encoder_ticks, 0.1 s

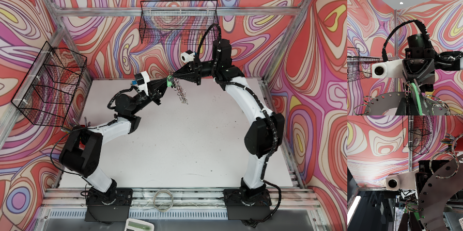R joints 20 108 107 -9 -82 80, 360 2 414, -21 98 -3, -2 -4 -100, 1. L joints -24 92 51 73 35 -19, 355 37 388, 40 -81 43, -90 -44 -1, 2. Camera -184 -1 937, 56 2 -83, 1 -100 -2
2275,3282,3265,1947,1116,2963,1,1774,3092,2627,2882,2451,1830,2

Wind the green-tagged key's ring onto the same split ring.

2273,3288,3274,1940,1105,2967,0,1768,3132,2631,2972,2425,1797,0
